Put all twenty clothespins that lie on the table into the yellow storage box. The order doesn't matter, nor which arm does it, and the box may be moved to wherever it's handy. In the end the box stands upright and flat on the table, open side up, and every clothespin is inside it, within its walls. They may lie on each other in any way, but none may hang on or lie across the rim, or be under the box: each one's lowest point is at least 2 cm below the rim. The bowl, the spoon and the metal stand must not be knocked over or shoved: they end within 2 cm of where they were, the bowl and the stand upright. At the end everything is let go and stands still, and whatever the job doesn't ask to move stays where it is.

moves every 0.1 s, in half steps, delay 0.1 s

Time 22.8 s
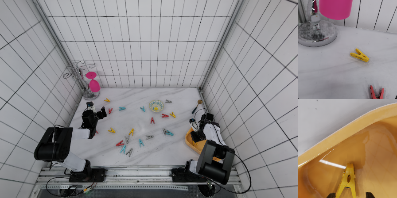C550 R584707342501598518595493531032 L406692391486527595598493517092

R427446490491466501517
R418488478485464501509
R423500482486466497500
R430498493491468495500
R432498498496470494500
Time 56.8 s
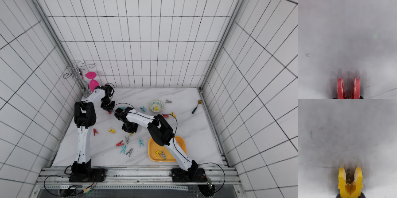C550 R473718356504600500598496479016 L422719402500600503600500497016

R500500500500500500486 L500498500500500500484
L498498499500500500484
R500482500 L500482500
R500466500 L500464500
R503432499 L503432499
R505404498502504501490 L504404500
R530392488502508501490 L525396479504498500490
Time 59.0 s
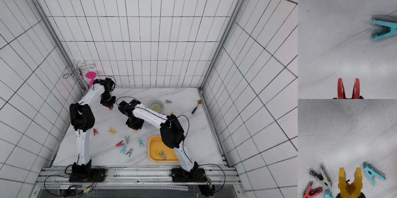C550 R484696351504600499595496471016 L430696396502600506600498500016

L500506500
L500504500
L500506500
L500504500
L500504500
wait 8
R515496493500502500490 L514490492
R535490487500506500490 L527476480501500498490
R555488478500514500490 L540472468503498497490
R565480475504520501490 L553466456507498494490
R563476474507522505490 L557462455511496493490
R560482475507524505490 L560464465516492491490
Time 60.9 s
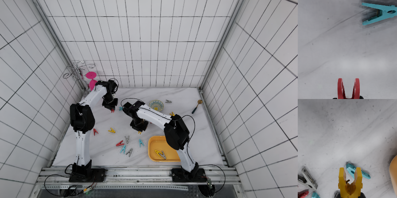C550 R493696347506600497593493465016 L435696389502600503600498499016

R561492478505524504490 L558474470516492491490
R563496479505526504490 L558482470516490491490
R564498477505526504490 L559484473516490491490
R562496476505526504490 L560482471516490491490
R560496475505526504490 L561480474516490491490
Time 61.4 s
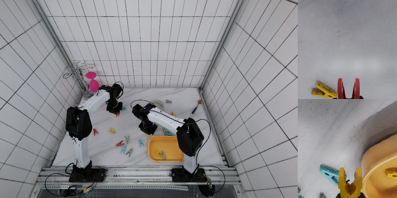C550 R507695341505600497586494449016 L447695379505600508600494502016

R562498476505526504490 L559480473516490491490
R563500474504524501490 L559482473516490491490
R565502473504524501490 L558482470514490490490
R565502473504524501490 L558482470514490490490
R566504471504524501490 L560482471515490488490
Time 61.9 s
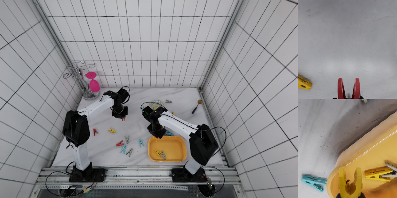C550 R519695336504600497578495438016 L458694370508599512600491503016

R565502473504524501490 L559482468514490490490
R565504473502524501490 L558482470514490490490
R566504471502524501490 L558482470514488490490
R567506469501524498490 L555484471514488490490
R568506466501522498490 L553484473516488491490
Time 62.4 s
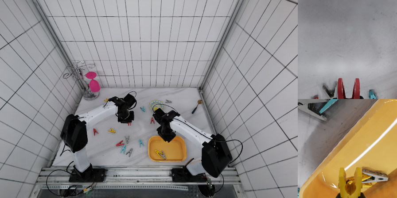C550 R532695331502600498567497426016 L470694361513598515599486505016

R571508464501522498490 L553482473516488491490
R574510461499522497490 L554482475516488491490
R572510461497522497490 L554482475516488491490
R563524463497520497490 L554482475515488493490
R553540466495518496490 L553482473515488493490
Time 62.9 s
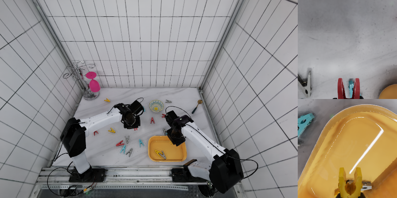C550 R546696325501600500550500414016 L482694351516597520598482507016

R533558474495516496490 L553482473516488491490
R517568489499518497490 L553482473516486491490
R504574500503520499490 L552482475516486491490
R500576504504522500490 L554482475516486491490
R500570506506520500490 L554482475517486489490
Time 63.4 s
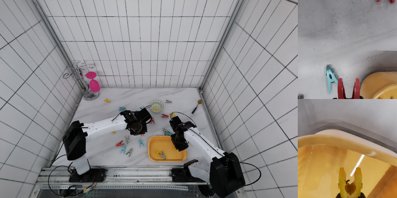C550 R550707320502600495541495409016 L492694343519595524597479508016

R498562510506516500490 L556484476514488490490
R498542510508512501518 L558486477514488490490
R499526508506506500518 L557488478514488490490
R500512504504504501515 L563490481514486490490
R502508501 L565494479514486490490
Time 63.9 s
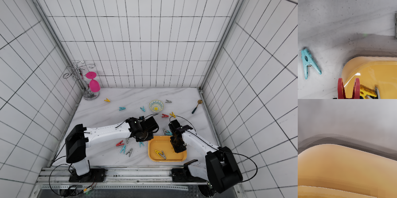C550 R549715321501600497534497406032 L502693333522593528596475510016

R504484495 L565500479514488490490
R505460493499500497500 L563504479515488488490
R504432506501488498500 L556512487514488490490
R504414518503476499500 L552514492514488490490
R509418516499470497500 L546514498514488490490
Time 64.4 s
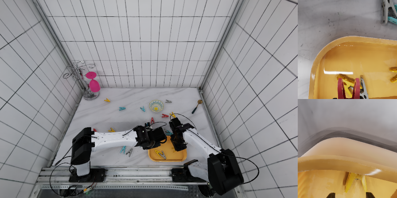C550 R549709324500600500535500406033 L512697325524592532595471511016

R512438519495460496513 L542524501513490488490
R514456526493452495513 L540536502513490488490
R514476537493444495507 L528556506515490488490
R510486547497440497500 L518572509514490492490
R507492551499436497500 L513566511514492492490
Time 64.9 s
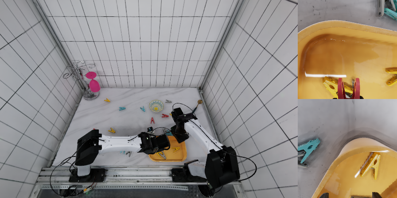C550 R551698333501600501554500416045 L517704322527589536593467513016

R505494555503434499500 L518554515512492490490
R503496561504434500500 L520528516512494490516
R504496563506434500500 L519512513510496491516
R503496567506434500500 L515502512508496495514
R501498571506434500500 L509500510508496496500
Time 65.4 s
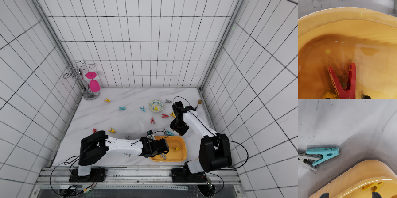C550 R553698346502600500582498442045 L518712323529587539592463514031

R501498571506436500500 L505478510506496500500
R500500570508436501500 L503456510506498500500
R500498564508440503500 L496428511497498503500
R500498558506444502500 L489404513490498503500
R500498551506450502500 L482394513487498501500
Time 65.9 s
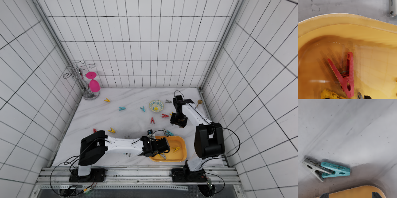C550 R554698359501600503595499470045 L518709323528588539592465515031

R499500555506448500500 L461406518480498503519
R500500558506444500500 L442426519476498508519
R501500566506440500500 L428456520470500512510
R502502569506438500500 L425472517467502513500
R501502566506438500500 L429482514466504511500
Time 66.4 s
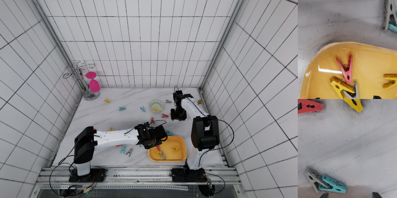C550 R554698372501600506600499499045 L511697328523593528592470524049

R500502562504436500500 L431482513465504508500
R501502560504438500500 L436482512466504506500
R501502560503438499500 L438484513466504505500
R500504551503442499500 L441486510467506503500
R500506545501446498500 L443492509469506503500
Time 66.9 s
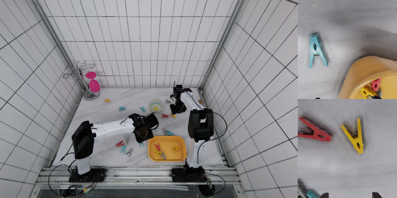C550 R554698386500599510595497533045 L497698334515598508593483532049

R498512533500452500500 L450496507471506504500
R498516529500458500500 L457500506473506505500
R496522516499466502500 L470510502475506505500
R494522511499474502500 L476518495478506507500
R493522508501480503500 L484520492482506504500
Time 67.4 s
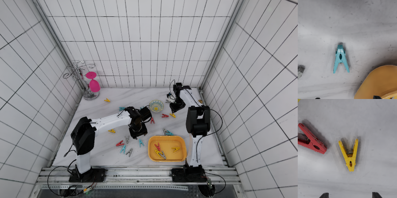C550 R554700393499599510584495554045 L489700337512599494594491534049

R492522510501486503500 L491516490486504503500
R493526508501490503500 L495514492489502502500
R492532504499492504500 L495518492490502503500
R493534502499492504500 L495520492491502501500
R492534499497494503500 L495520492493502502500
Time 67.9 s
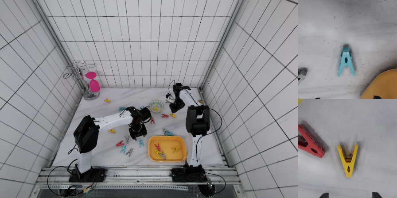C550 R554702395499599511581494558045 L488703337510599488594494533049

R492528499497494503500 L495522492493500502500
R492522499499496504500 L498522495
R492518497499496504500 L498518495
R492516497499496504500 L498514495
R492514497499496504500 L498510495
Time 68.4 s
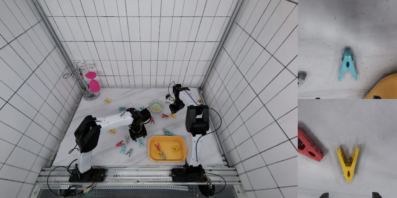C550 R554705395499599511581495559045 L488705336510599487594494533049

R492512499499496504500 L496508494
R494512498 L496506494
R496508499 L496506494
R499506497 L495506496
R498504499 L495504496
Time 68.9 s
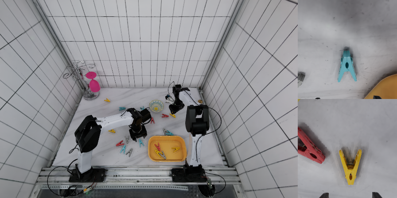C550 R553706395497599511580496560045 L488706336511599487594494533049

L494502498
L494500498
L494500498
L496500499
hold
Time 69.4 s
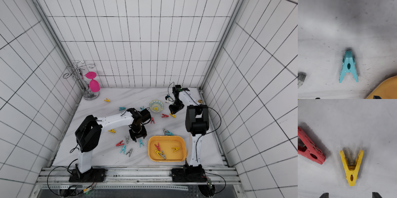C550 R553707394497599510580496560045 L487707336510598485594495533049

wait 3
R501512503497498497500 L503512499
R502526507495498496500 L504528495
R503534510493498495500 L506536496
R504532512494498493500 L511538498
R504520512498498493500 L516532502
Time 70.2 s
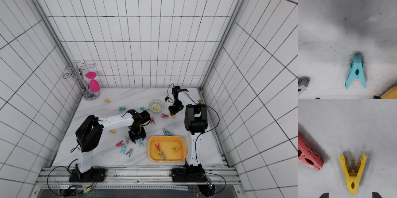C550 R553712394497600506580499561045 L486710334508598484594498533049

R504514512502498494500 L518526503504500495500
R503510510502498494500 L518520503504500495500
R501512509 L516518502504500495500
R502516505 L517518500
R500518504 L516520497
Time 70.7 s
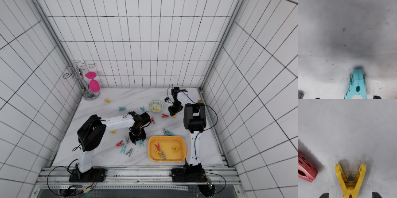C550 R553715396498600505579499561045 L486715334508598484594497533049

R501518503 L516520497
R500522500 L516520497
R501520498 L515514499
R501514498 L515508499
R501510496 L515504499
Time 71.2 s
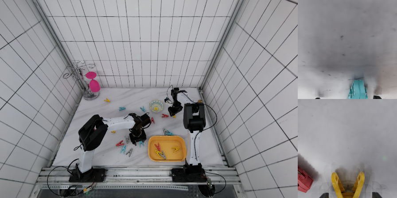C550 R553717397498600506579498561045 L486718334509598484594497533049

R501506496 L513502499
R501506496 L513502499
R501506496 L511502500
R501506496 L506502500
R501504496
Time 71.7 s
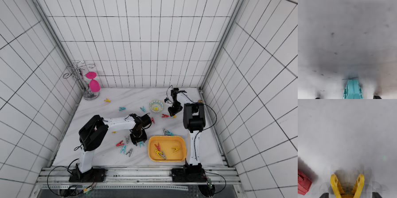C550 R553718397499600506579497561045 L488719334510598485594496533049

R501502496
hold
hold
hold
hold
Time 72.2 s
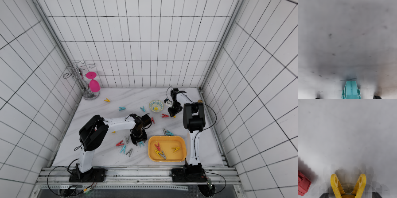C550 R553718396500600505579497561045 L488719334510598485594495533049

R499498502502500501460 L500498500500500500460
R499498502502500501460 L500498500500500500460
R499498502502500501477 L500498500500500500469
R498498499500500500485 L500500500502500501484
R500498500500500500485 L500500500502500501484
